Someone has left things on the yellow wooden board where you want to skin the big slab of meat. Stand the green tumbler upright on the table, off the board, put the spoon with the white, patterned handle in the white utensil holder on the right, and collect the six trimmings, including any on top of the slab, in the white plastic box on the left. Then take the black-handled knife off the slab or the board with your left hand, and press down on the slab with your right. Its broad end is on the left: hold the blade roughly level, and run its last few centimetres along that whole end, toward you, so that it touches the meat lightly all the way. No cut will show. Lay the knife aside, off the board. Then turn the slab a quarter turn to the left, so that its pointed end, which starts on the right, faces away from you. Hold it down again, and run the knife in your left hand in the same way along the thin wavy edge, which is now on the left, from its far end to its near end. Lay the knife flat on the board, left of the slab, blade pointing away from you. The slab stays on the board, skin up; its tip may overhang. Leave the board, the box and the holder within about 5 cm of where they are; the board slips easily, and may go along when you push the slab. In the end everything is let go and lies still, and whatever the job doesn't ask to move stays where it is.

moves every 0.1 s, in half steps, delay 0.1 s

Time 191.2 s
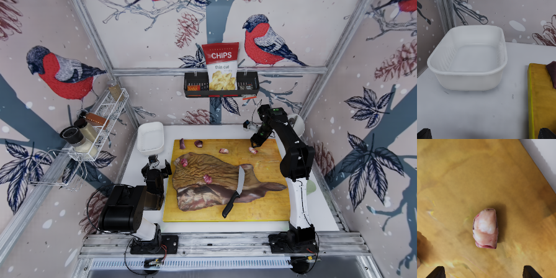C550 R567690403489599509564500576062 L428691376474522594596503526085

hold
hold
hold
R502518504
R502538507
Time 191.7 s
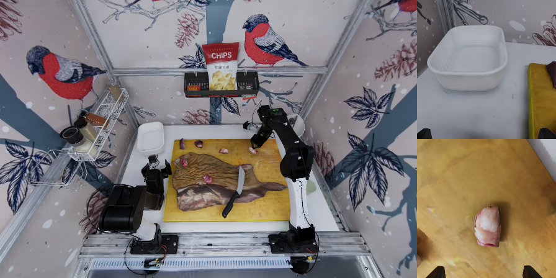C550 R568691402490599507564501577062 L428691376474522594596503526085

R502558510
R498558521509498502500
R494554529513498503500
R490550534516498503500
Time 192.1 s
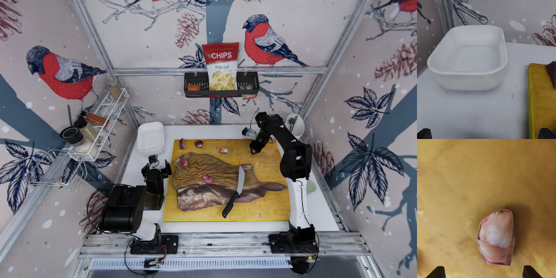C550 R568704400491600502564505577062 L428691376474522594596503526085

R490542534515500504500
R490538531513500503500
R492520525512500502495
R493510520509500502495
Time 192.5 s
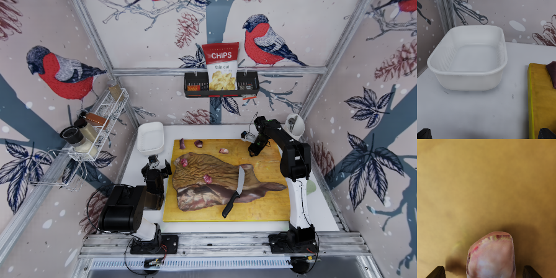C550 R568710402490599505564502577061 L428691376474522594596503526085

R496504515506500502490
R497504510503500503490
R496498507503500503490
R496494507503500503490
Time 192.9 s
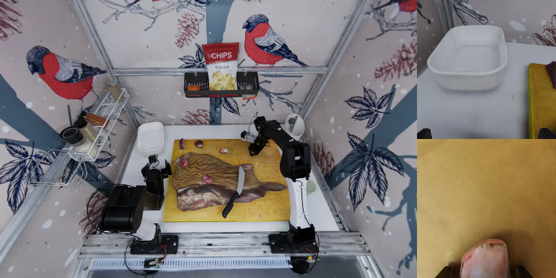C550 R568710403490599507564501577048 L428691376474522594596503526085

R496494507503500503490
R496494507503500503490
R495494509503500503490
R495494509503500503490
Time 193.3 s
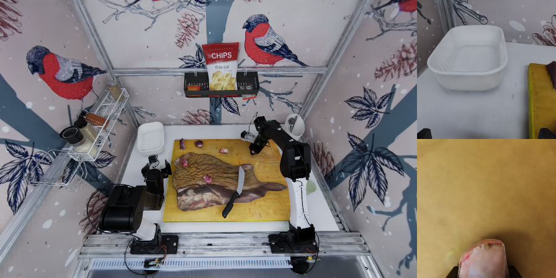C550 R568710403490599507564501577034 L428691376474522594596503526085

R495494509503500503490
R495494509503500503490
R496496507503500503495
R496498505502500501495
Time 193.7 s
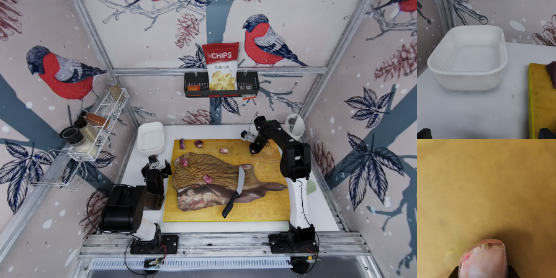C550 R567710403490599507564501577032 L428691376474522594596503526085

R496500502500500500495
R496500502500500500505
hold
R500506497
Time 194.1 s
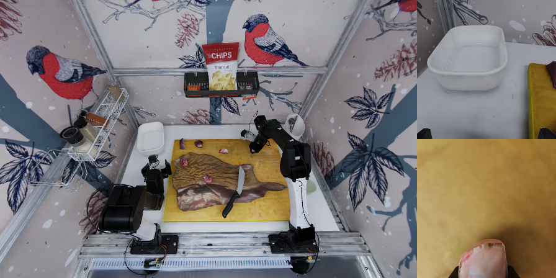C550 R567709404490599509564500577032 L428691376474522594596503526085

R501506496
R501506496
R500504497
R500504497
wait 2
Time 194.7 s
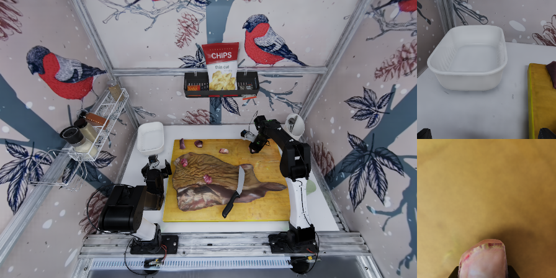C550 R567709404490599508564500577032 L428691376474522594596503526085

hold
R504482483493500499500
R508464465486500498500
R510428464486504498500
R509396471488508498500
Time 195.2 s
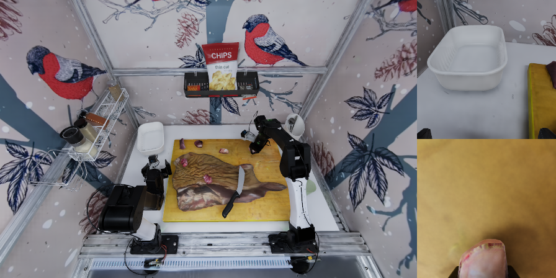C550 R568706402490599504564503577032 L428691376474522594596503526085

R501396483494526498500
R495414488496542499500
R483460480490564497500
R470488480488580495500
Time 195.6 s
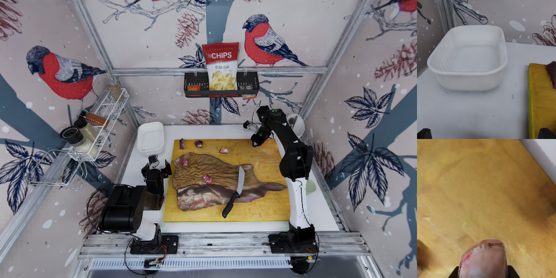C550 R566690403490599508575502566032 L428691376474522594596503526085

R457504480490590494500
R454508483492596494500
R460506479496600492500
R467508474498602490500
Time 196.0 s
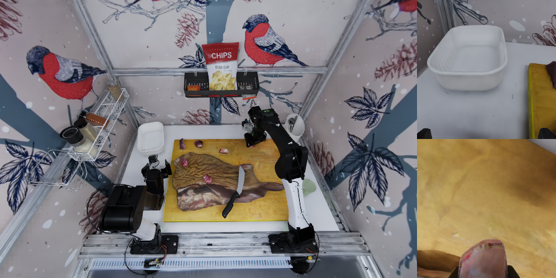C550 R556691399493600506595505531032 L428691376474522594596503526085

R471508473499602489500
R468492479506602490500
R463484488513600490500
R462484489518598491500
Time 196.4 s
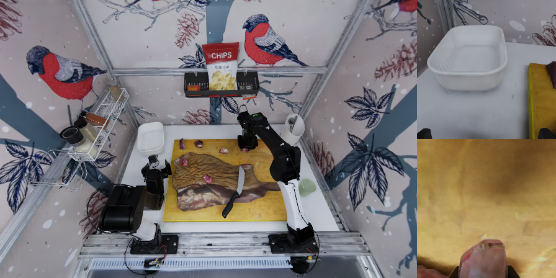C550 R547695394500600503599500486032 L428691376474522594596503526085

R461488491522592492500
R463492495524586494500
R469500500524566497500
R474504512524548499500
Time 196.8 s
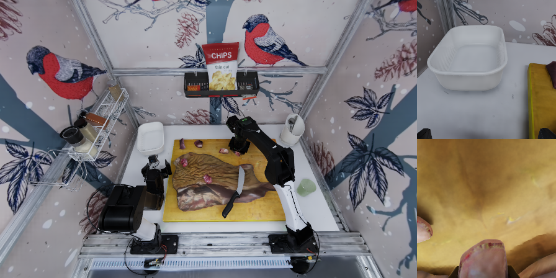C550 R537697390505600506587499450032 L428691376474522594596503526085

R490524512520526498500
R500534516517510499500
R508528512514504496500
R510508513514502496500
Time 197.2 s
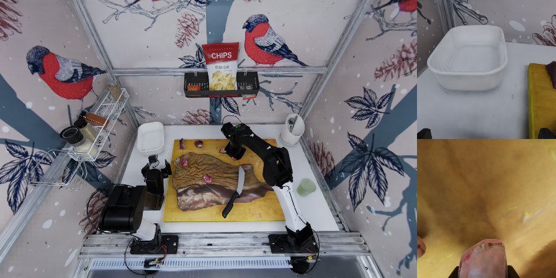C550 R536707389506600506582498443032 L428691376474522594596503526085

R510492513514502496500
R513494506509502495500
R516490503508502494500
R516490503508502494500
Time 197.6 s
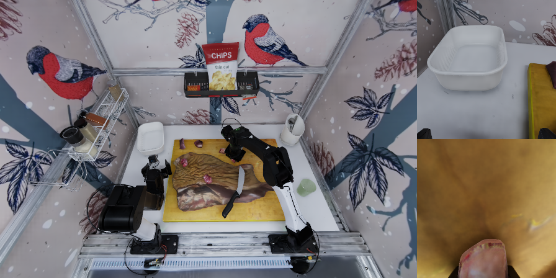C550 R535710389506600507582499443032 L428691376474522594596503526085

R515492504508502494522
R515494504508502494522
R515492504506502492514
R513492506506502492500
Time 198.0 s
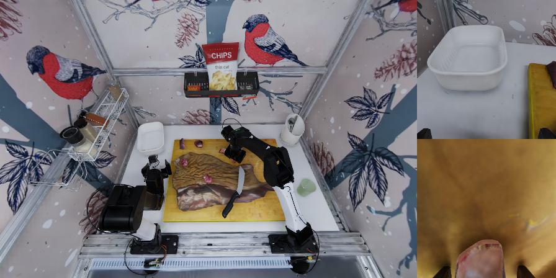C550 R536710389506600507582499443053 L428691376474522594596503526085

R513492506505502494500
R513492506505500494500
R515492504505500494500
R512492505505500494500
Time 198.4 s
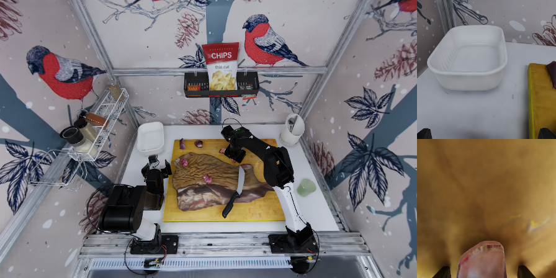C550 R536710389506599508582499443053 L428691376474522594596503526085

R510492503505500494500
R510492503504500495500
R507492501
R504494498
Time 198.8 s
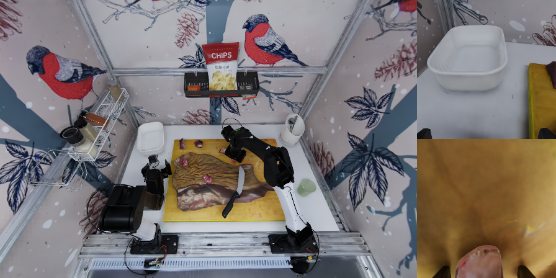C550 R537710390509599510582498443053 L428691376474522594596503526085

R501494498
R498494499
R498494499
R498494499
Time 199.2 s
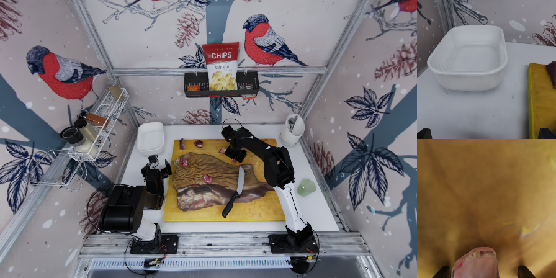C550 R538710390510599510582498443053 L428691376474522594596503526085

R498494499
R497494497
R497494497
R497496497
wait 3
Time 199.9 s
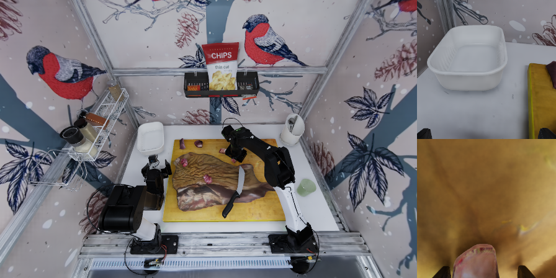C550 R538709390509599510582498443053 L428691376474522594596503526085

hold
R506484484494502498500 L511538481468502491500
R513466469487502494500 L523576460435504484500
R509430474490500494500 L540556453418506476494
R499398483496498499500 L554534449409508471494
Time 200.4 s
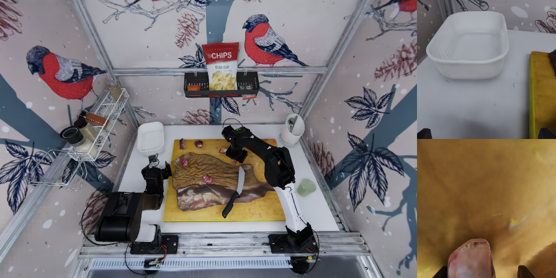C550 R539706387512599505582494443053 L430693374475537589597503525083

R492388506509490508500 L566512446402506467492
R493396518518482515500 L573502438395502466495
R528418513522472521500 L581494438391496465494
R555434512528464526500 L584492437388492466500
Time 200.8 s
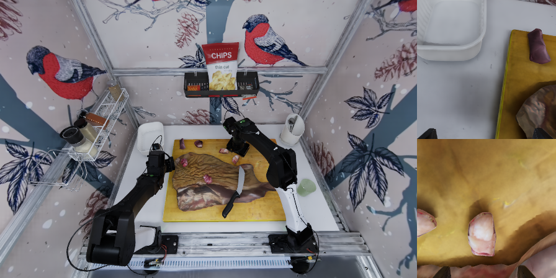C550 R538689387504599513585503448053 L440684377487567573598496521075

R603450505530460520500 L581506435385488469495
R622454511537458518500 L575516427386484474500
R625452513548452509500 L566524430394480484500
R622452511555446499500 L563520441404478490500
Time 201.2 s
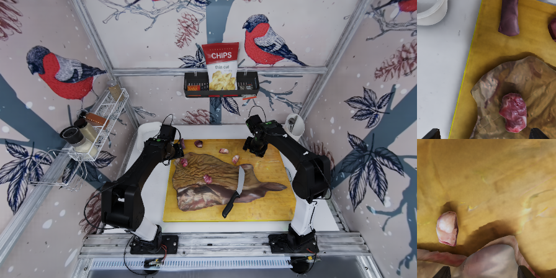C550 R561683381494597523591515461053 L454680379497593537596492527071

R620452507560444493500 L553518468429484495500
R620450507563444490500 L542516494450490497500
R626448509562448482500 L521512484467494499500
R630446510562450473500 L509506474476496501500
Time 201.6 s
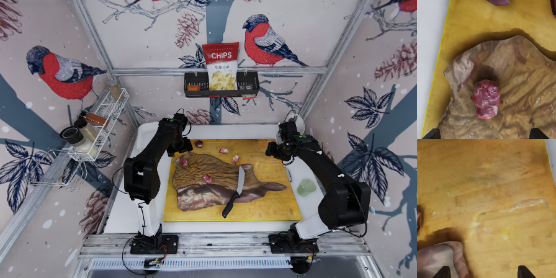C550 R585677375491589544597519483053 L463682383499599515594496532071

R620450510557458467500 L500504463480498502500
R613454509552464463500 L500502469486498501500
R590468505539476470500 L501504474486498501500
R578480500529488478500 L499504476489498501500
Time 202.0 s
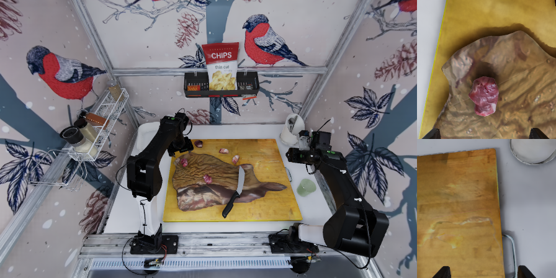C550 R607673370497579561600506496053 L463682381499599511594497533071

R545486509520492485500 L501504480489498501500
R520488517515492492500 L500504487493500502500
R504486527512490495500 L501504493
R501486527511492496500
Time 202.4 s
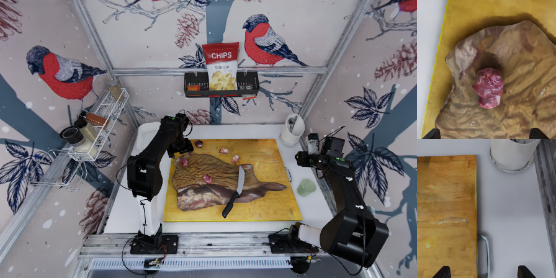C550 R612672368501577564600501497053 L463683379498600507594499534071

R501488524510494498500
R501488524510494498500
R502490523508496499500
R501494517506498500500
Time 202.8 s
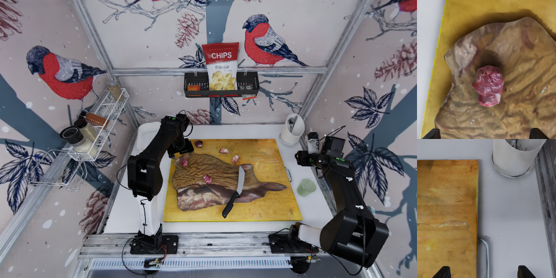C550 R612671370500575566600501499053 L463683378498600506594499534071

R503498513
R502496507
R500496503
hold
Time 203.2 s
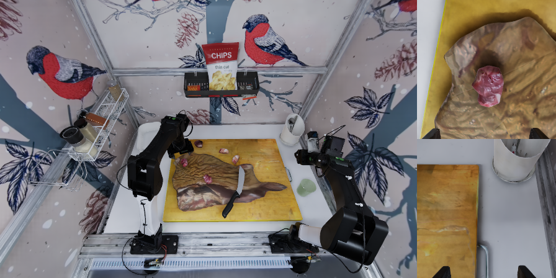C550 R613672371500574567600501499053 L463683378498600506594499534071

hold
hold
hold
hold
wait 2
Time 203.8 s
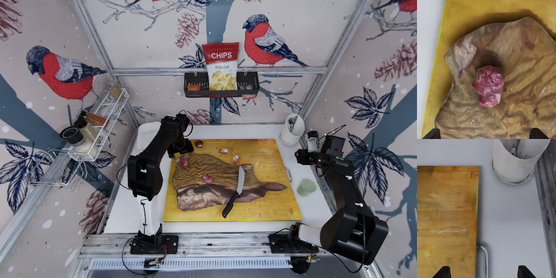C550 R613671371500574568600500499053 L463683378498600506594499534071

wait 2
L502518501500496500500
L504538501499492502500
L507564501497488500500
L509578502499486502500
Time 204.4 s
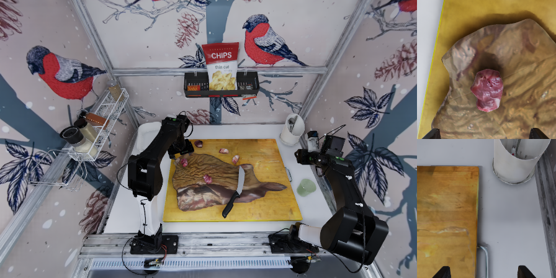C550 R613671371500574568600500500053 L463687378498600506593500536071

L506582508499488502500
L504578511502492501500
L501566514504494501500
L501556511506496500500
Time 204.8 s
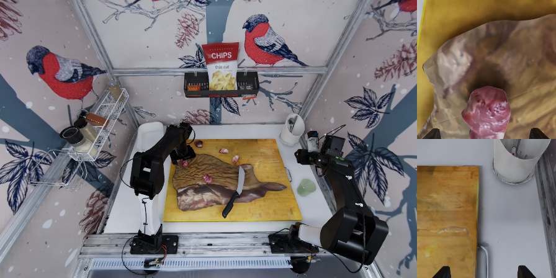C550 R613671371500574568600500500053 L464699378497600503592501539071

L501532511506498500495
L499514510504498501495
L499512502502498501490
L495510496499498502490
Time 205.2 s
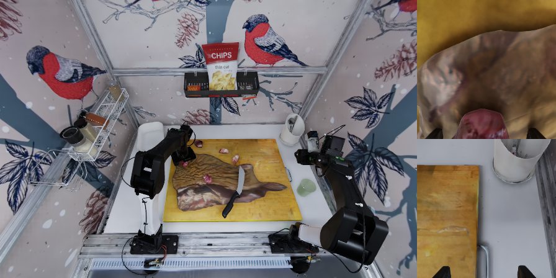C550 R612671371500574567600501500053 L465702380498600507592499540063

L495506493497498503490
L496502492496500502490
L496502492496500502490
L496502492496500502490
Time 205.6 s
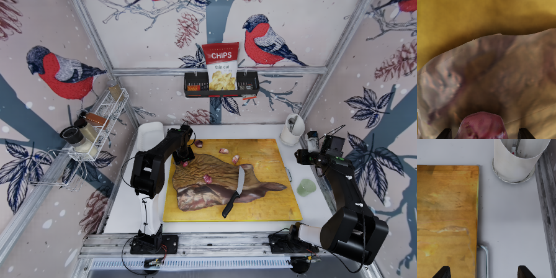C550 R613671371500574567600501499053 L464703380498600507592499540048

L495502491496500502490
L495502491496500502490
L496502489496500502490
L496502489496500502490
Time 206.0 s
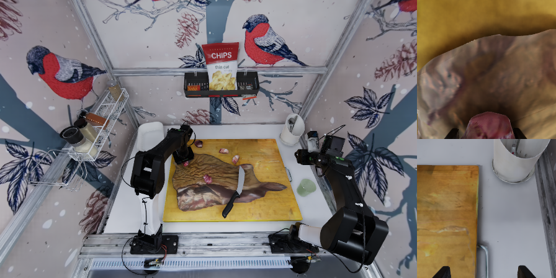C550 R613671371500574567600500499053 L464703381498600508592499540039

L496502492496500502490
L496502492496500502495
L496502492496500502495
L496500492496500502495
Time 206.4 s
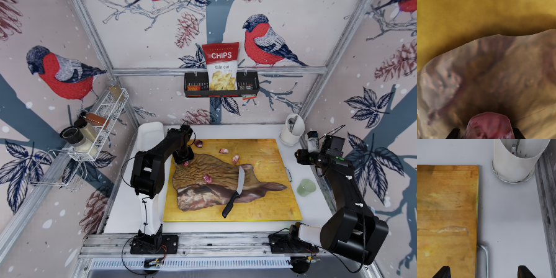C550 R613671371500574567600500499053 L464703381498600508592499540038

L496502492496500502505
L496502492
L498502493
L498500493
L498500493
L498502493
L498502493
L498502496
L498502496
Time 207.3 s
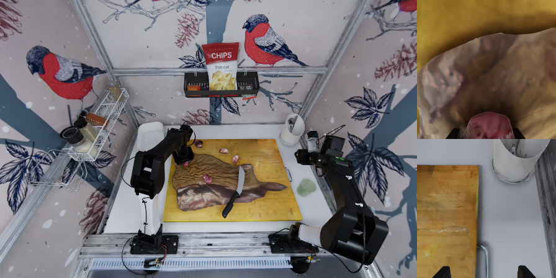C550 R613671371500574567600500499053 L464702380498600507592499540038

hold
hold
hold
L496482483493500502500
L491462467486500504500
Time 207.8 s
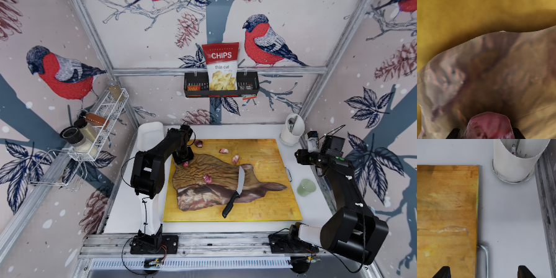C550 R613671371500574567600500499053 L464702379497600505592501540038

L490424471487502503500
L495392496498506499500
L485388542517512496500
L470404569524518494500
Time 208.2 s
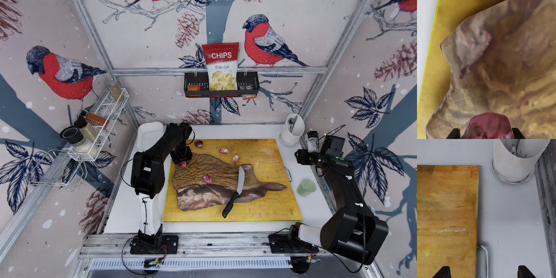C550 R613671371500574567600500499053 L463693374495600496592507539038

L434442594525522495500
L405470616528522495500
L383484624531522497500
L377486624533524499500
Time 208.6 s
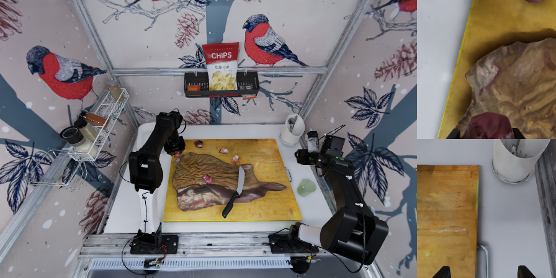C550 R613671371500574567600500499053 L449686386496600502594503533038

L379478641541526501500
L378472654547526503500
L375464667560524509500
L373460670571522512500
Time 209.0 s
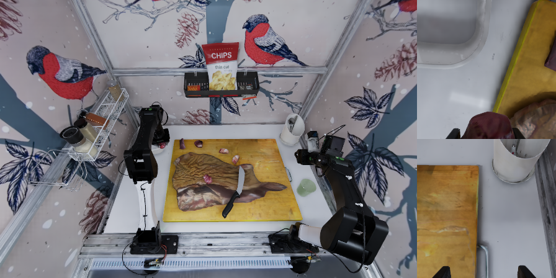C550 R613671371500574567600500499053 L428686405495599514596501527038

L387472643567516514500
L402480629564514514500
L437514593540510508500
L462538567523506501500
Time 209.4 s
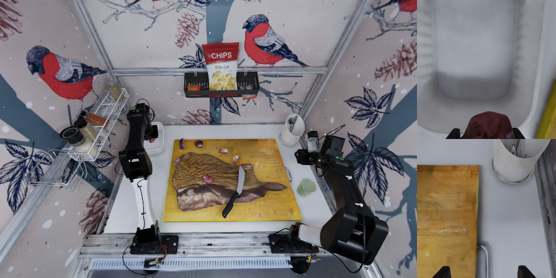C550 R613671371500574567600500499053 L411692415491596527597503524038

L480550567517504499500
L486560569515504497500
L485546577526504501500
L484532578534502503500
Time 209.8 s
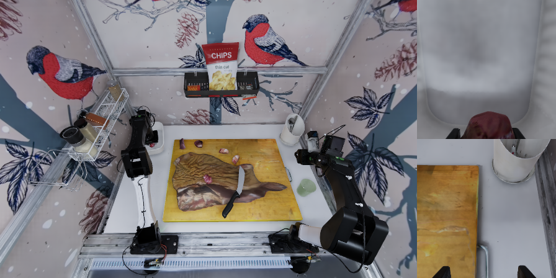C550 R613671371500574567600500499053 L410706416492598520597503523038

L487518568534502503500
L489510559533502501500
L491484558533502501516
L493476549528502500516
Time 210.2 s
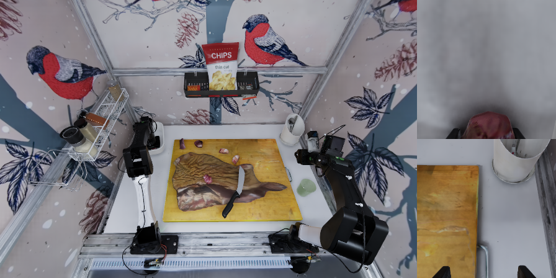C550 R613671371500574567600500499053 L410717416492598519597503523042

L494476547526502501511
L497476544524504499500
L495476546524502499500
L495476546524502499500
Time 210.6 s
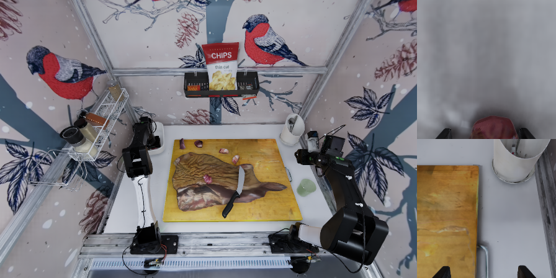C550 R613671371500574567600500499053 L409717416492598520597503524052

L498476546524504499500
L498476546524504499500
L497476544524504499500
L496476541523502501500
L495476537520502501500
L494476535519502503500
